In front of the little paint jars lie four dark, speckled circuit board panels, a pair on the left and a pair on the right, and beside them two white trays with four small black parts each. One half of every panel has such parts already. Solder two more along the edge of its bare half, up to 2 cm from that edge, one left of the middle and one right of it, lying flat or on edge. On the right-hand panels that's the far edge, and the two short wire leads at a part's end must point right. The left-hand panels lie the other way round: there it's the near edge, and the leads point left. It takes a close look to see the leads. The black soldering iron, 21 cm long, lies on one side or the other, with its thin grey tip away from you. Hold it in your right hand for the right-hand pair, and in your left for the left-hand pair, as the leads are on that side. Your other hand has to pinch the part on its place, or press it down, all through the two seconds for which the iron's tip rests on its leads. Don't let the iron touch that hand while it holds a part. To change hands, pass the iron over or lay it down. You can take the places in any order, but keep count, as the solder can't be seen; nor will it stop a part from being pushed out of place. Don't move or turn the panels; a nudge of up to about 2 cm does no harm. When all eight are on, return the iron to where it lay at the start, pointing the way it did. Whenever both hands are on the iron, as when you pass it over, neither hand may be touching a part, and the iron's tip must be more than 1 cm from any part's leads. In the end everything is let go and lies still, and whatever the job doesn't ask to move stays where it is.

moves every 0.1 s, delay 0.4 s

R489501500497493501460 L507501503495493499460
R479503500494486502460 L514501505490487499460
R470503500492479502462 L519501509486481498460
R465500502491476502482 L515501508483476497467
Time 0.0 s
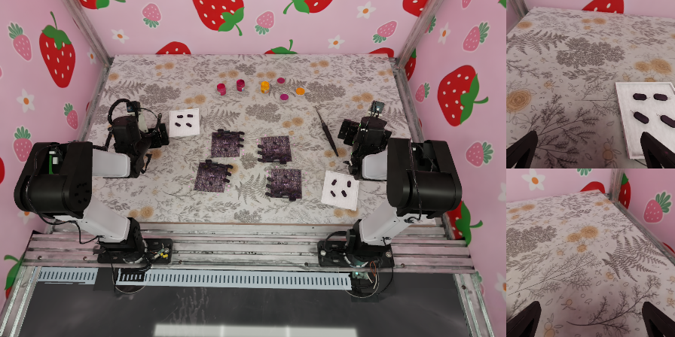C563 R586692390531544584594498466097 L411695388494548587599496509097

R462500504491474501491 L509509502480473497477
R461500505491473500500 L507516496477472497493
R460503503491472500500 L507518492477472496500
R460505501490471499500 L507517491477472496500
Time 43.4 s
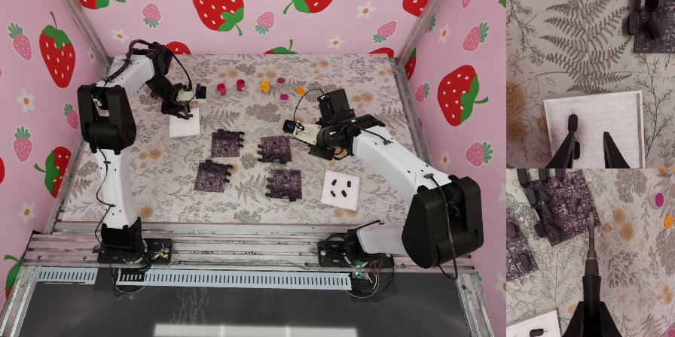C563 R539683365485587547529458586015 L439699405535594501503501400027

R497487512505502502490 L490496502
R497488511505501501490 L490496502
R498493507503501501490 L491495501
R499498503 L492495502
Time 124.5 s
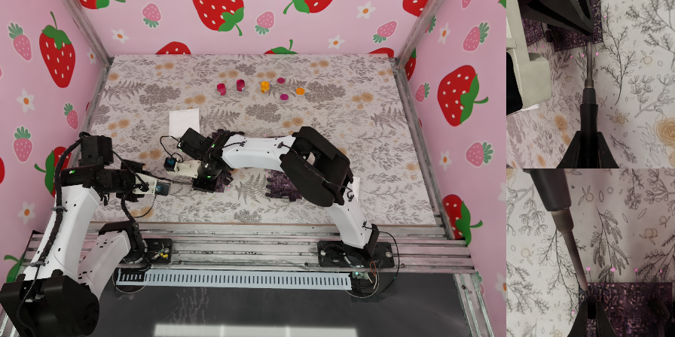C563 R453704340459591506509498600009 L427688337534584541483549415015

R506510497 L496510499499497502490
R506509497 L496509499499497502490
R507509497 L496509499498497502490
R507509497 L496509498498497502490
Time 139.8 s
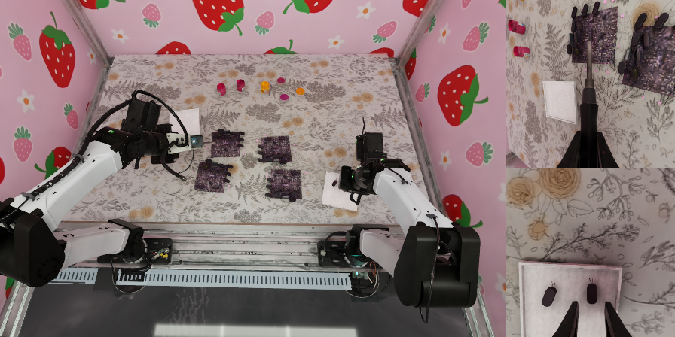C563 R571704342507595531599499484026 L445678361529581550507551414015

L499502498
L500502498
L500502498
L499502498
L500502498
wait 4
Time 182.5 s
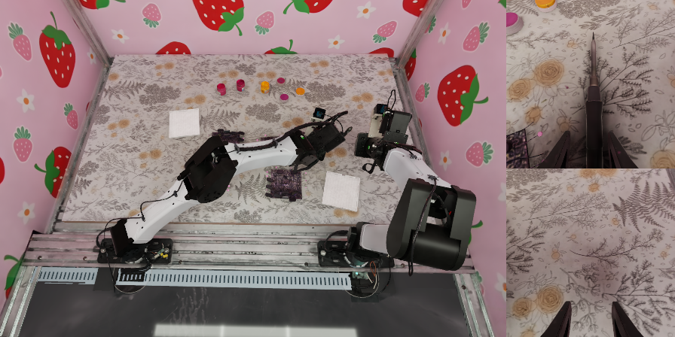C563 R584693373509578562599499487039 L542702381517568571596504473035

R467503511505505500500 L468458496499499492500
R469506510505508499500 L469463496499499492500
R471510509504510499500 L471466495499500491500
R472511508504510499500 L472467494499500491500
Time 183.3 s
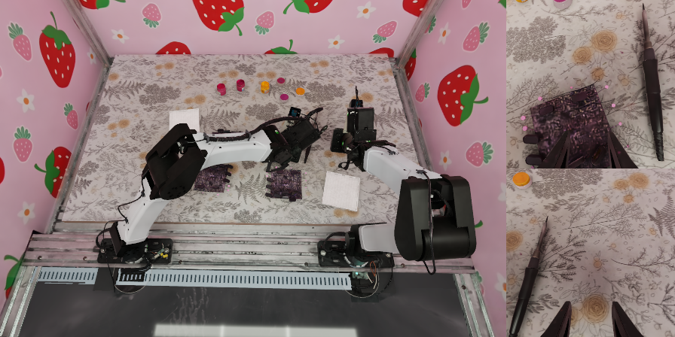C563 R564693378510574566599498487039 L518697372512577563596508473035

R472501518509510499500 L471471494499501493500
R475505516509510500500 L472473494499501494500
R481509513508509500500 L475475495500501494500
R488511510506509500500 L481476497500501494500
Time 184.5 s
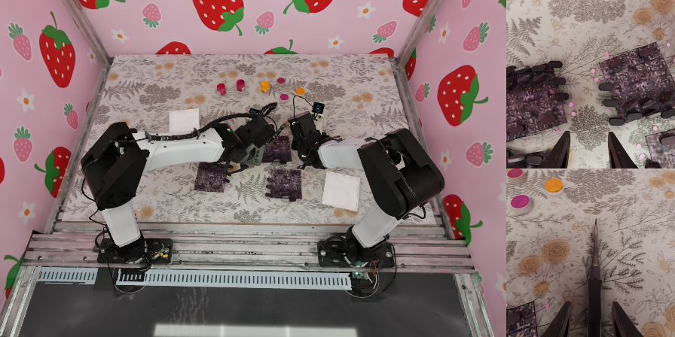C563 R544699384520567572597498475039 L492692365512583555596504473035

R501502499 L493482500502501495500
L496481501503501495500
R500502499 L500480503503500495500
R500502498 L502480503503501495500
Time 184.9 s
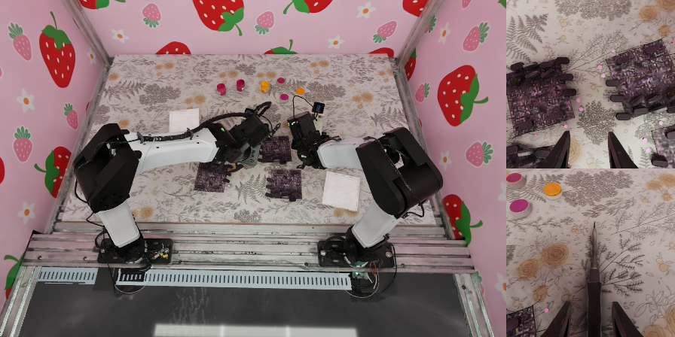C563 R544699385521565573596498474039 L490692364512583554596504473035

R500502498 L502481504503501495500
R501502498 L502481504503500495500
R501502498 L502481504503500495500
R501502498 L502482504503500495500
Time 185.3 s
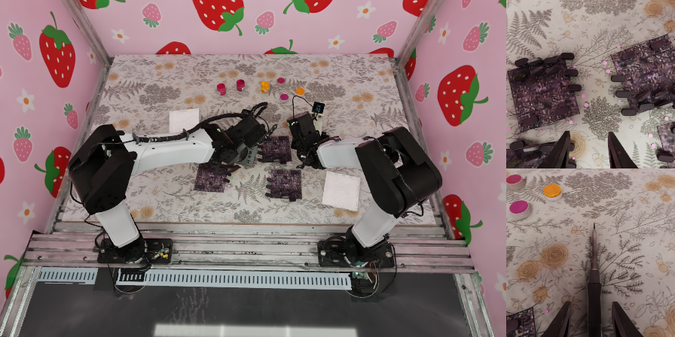C563 R544699385521565573596498474039 L488692363512584554596504473035

R501502498 L502487503502500497500
R501502498 L502494502
R501502498 L503498501
R501502498 L503499501
L502499501
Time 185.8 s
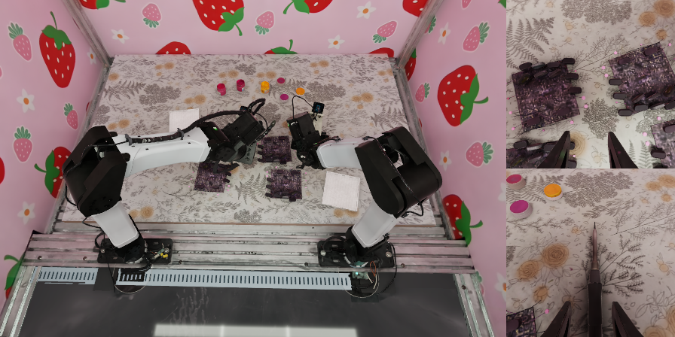C563 R544699385521565573596498474039 L488687364515582556596500473035

L502500501
hold
hold
hold
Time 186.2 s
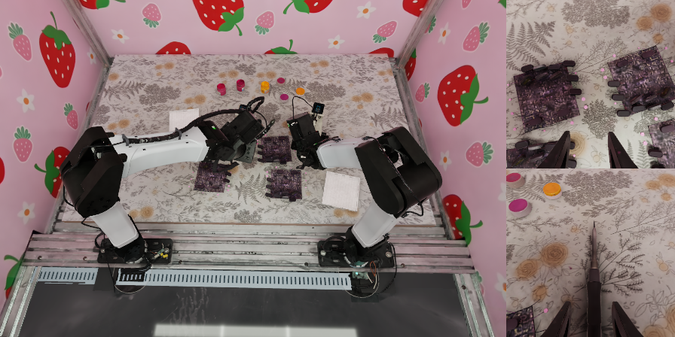C563 R544699385521565573596498474039 L488687364515582556596500473035

L500502500
L500502499
R501502499500501500500 L500502499
R502504497500502500500 L500503499
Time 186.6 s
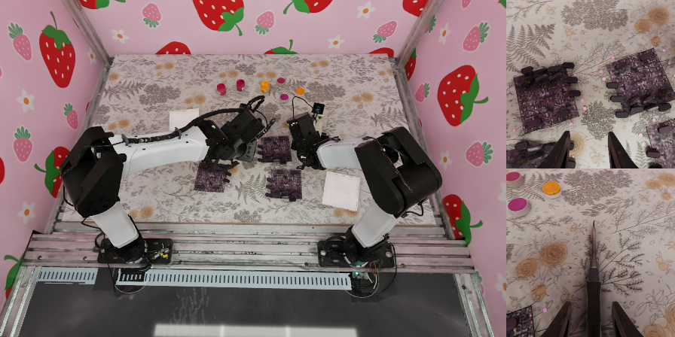C563 R544699384521565573596498474039 L489686365516581556596500473035

R502507497 L500503500
R501510499 L500503500
R500510501 L500502500
R500509502
R499507503
R499506503
R499506503
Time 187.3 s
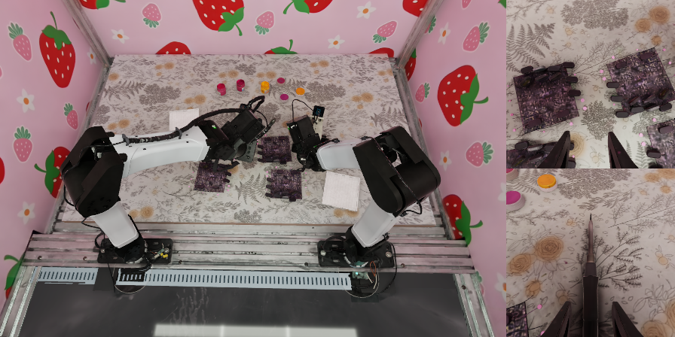C563 R545703383522566571596497473039 L489687365515582556596500473035

R499504503
R499502503
R499500503
R500499503
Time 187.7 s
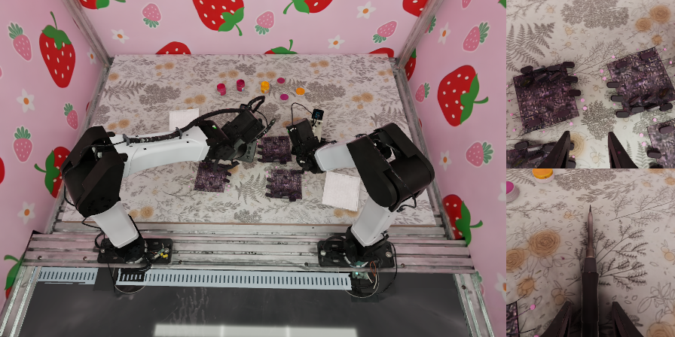C563 R545706383522567571596497473040 L489687365515582556596500473035

R500500502
hold
hold
R500500501500501500460
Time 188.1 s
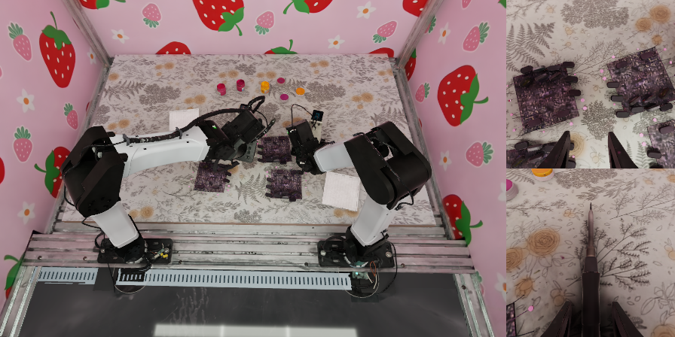C563 R545706383522566572596498473040 L489687365515582556596500473035

R500499501500500500460
R499499500500500500483
R500499500500500500486
R500500500500500500486
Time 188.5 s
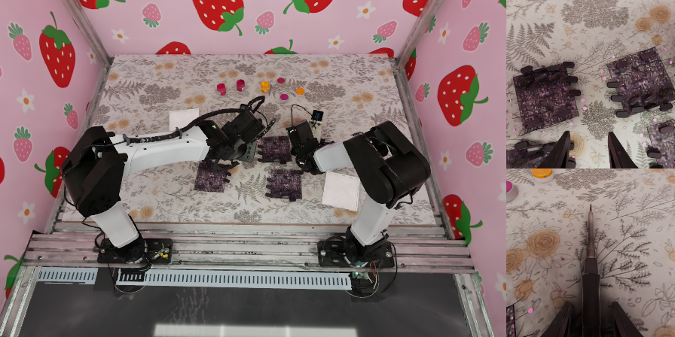C563 R545706384523565572596498472017 L489687365515582556596500473035

R500499500500500500486
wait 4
R500496500 L488500499
R500491500 L475500499
R500484501 L462500499
R500478501 L455497499
R498469503 L457492500502501497500
R497462505 L460492500503502497500
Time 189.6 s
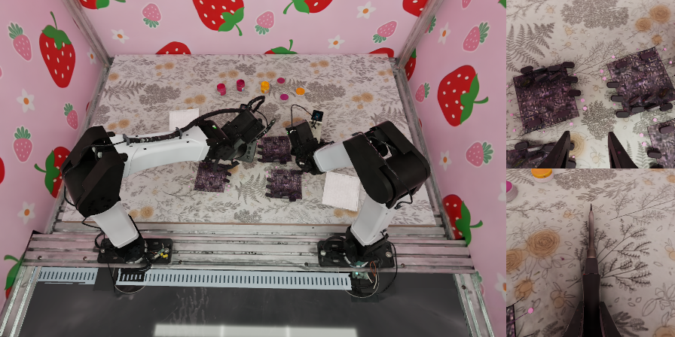C563 R545706383523566572596498472015 L487688365515582555596501473035

R499462506502497501490 L460495499502503497500
R502464505501494500490 L461496499502503498500
R508473505500486500490 L461497498502503498500
R512480508499479500490 L462497498502503498500
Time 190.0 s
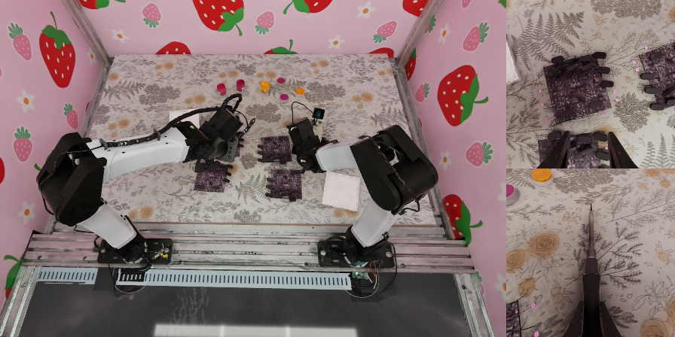C563 R545701383523566571596497472015 L472687365513582555597501475035

R514486510499474500490 L461498497501504498500
R511493509499469500490 L462498497501504498500
R506495510500466501490 L462498497501504498500
R504494511502464502490 L463499496501505499500
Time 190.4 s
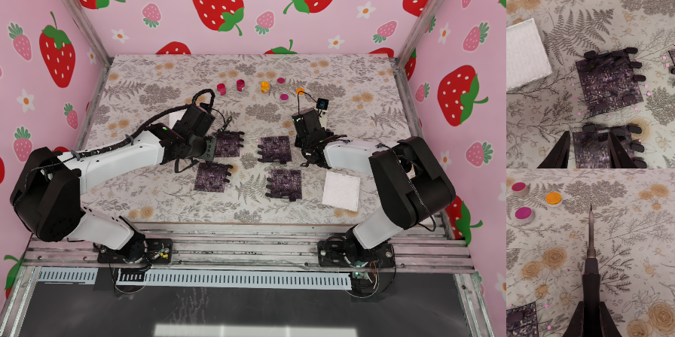C563 R548691385518565574598498478015 L458687365513582555597501476035

R502495512504466502490 L463500495501505499500
R501499511505467502490 L463502494501505499500
R498512510505474502490 L464503492500505499500
R496524509505481502490 L464503492500506499500
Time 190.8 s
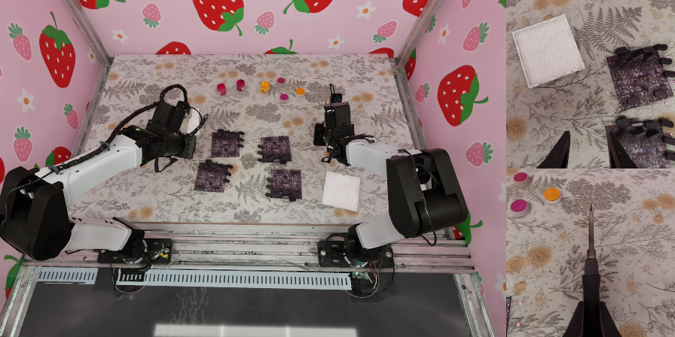C563 R557693386502570572600497500015 L443686367513582556597500477035

R492525507506486502490 L468502493500506499500
R491518506507490502490 L473502492500507499500
R493507509508493503490 L481502492500507499500
R494497512509494503490 L486502493500507498500
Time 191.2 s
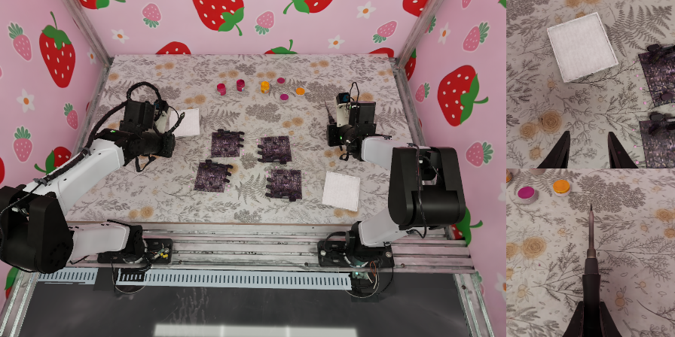C563 R561698388488571570598498519015 L429685367512581557598501479035

R495494510508495502490 L489501494501506498500
R496495507506496502490 L491500495501505498500
R496496505505496502490 L494500496501504498500
R496498504504496502490 L496500496501504498500
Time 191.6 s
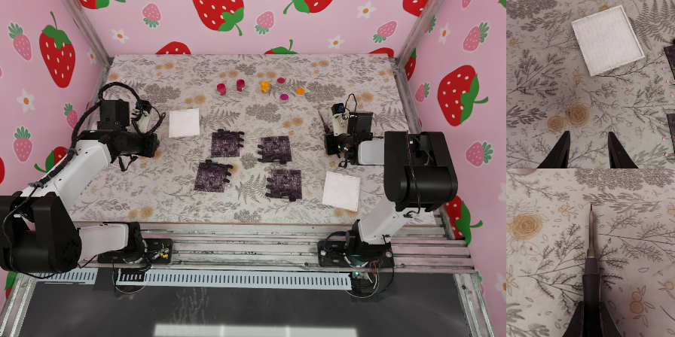C563 R560706388484570569597498524015 L419686367512582556597501477036

R496499503503496502490 L496500497501503498500
R496499502503496502490 L495499498501503498500
R496498502503496502490 L497499498501502498500
R496499502503496502490 L500499499501502498500
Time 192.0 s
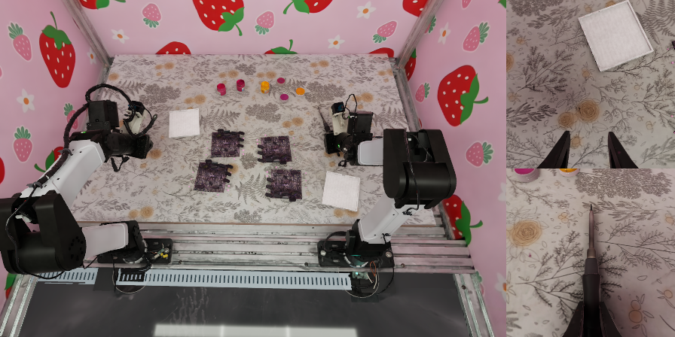C563 R560706389484569571597497524015 L415686366513582556597501475036

R496500502503496502490 L503498500502502498500
R496500502503496502490 L503498500502502498500
R496499501503496502490 L503498500502501498500
R496500501502496502490 L503498500502501498500
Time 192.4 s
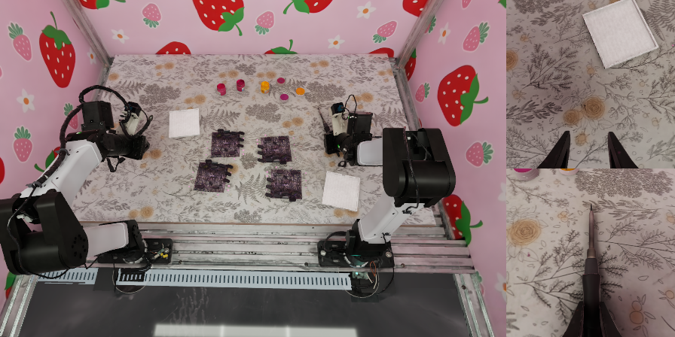C563 R560706389484569571597497525015 L413686366514582555597501475036

R496499501502496502490 L502498500
R496499501502496503490
R496499500502497502490
R497499500501498502490
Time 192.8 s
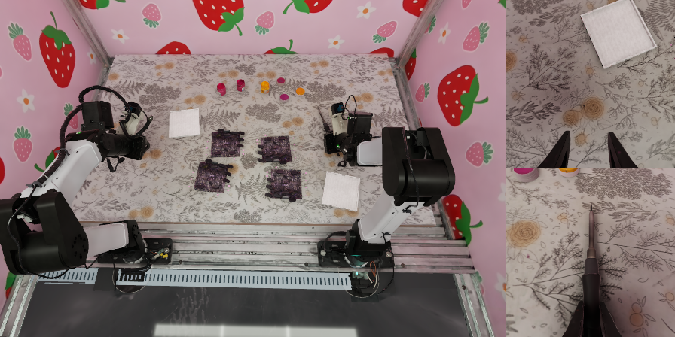C563 R560706390484568572597497525015 L413686366515582555596500474036

R497499500
R498499501 L500502499
L500502499
hold
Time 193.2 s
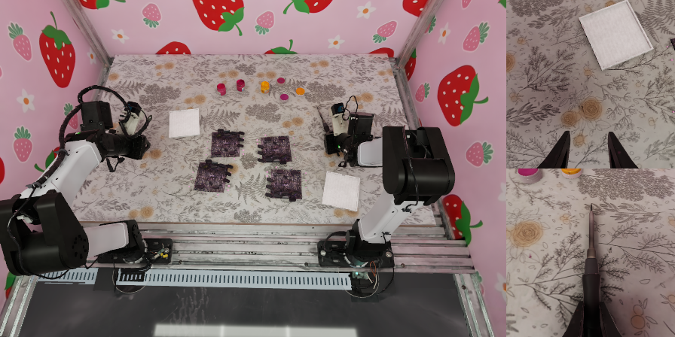C563 R559706390481567572596498527015 L413685366516581556596499473036

hold
hold
R501499501501500500522
R501499501501500500522
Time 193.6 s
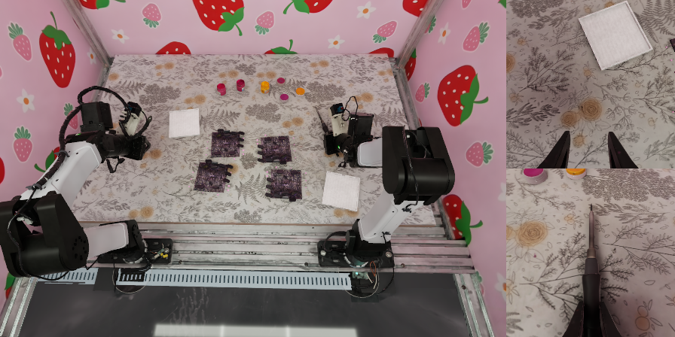C563 R559706390480566572596499528015 L413686366516581556596499473036

R501499501500500499518
hold
hold
hold
R501497499
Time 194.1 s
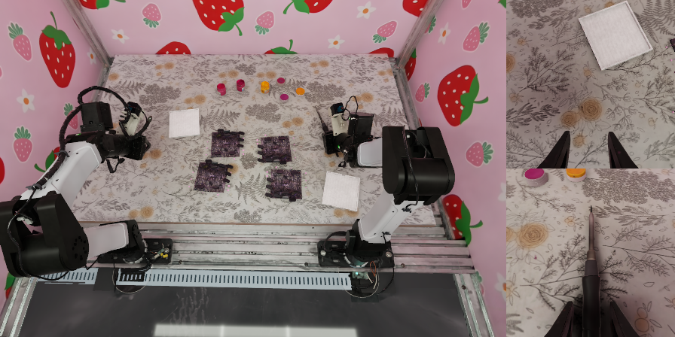C563 R559706390480566573596499528035 L413686366516581556596499473036

R501493499
R501484500
R501474502
R501466503
R501464503
R501464500
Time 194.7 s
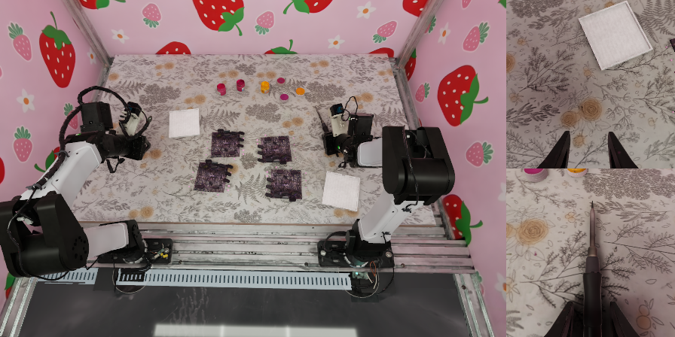C563 R559706389479568571596499528035 L413686366516581556596499473036

R501464498
R506464495
R510464493
R517467490
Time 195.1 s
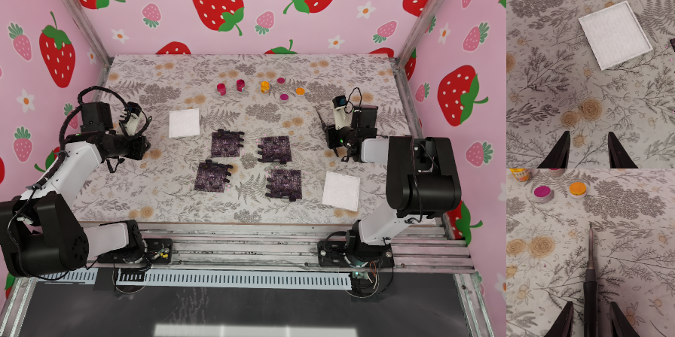C563 R559696391480565573596498528035 L413686366516581556596499473036

R520469488
R522472486
R523474485
R513482488499497501500
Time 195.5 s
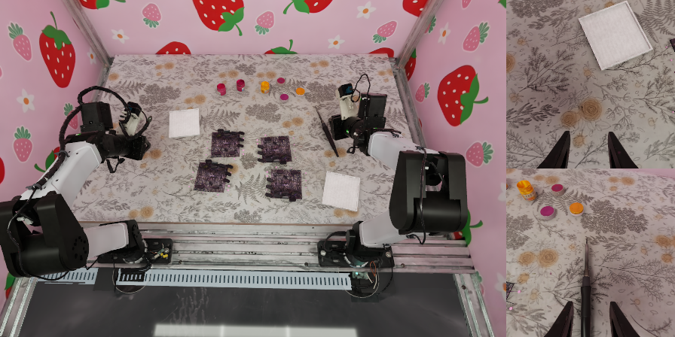C563 R562684390481565574596497527035 L413686366516581556596499473036

R503489491499497501500
R494494494499496501500
R494494497500497501500
R495492499
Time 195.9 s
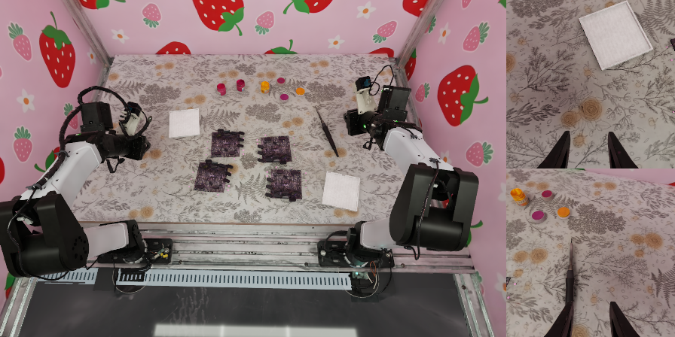C563 R572677388483566573597497524035 L413686366516581556596500473036

R496491500
R497490500
R498492501
R498495501
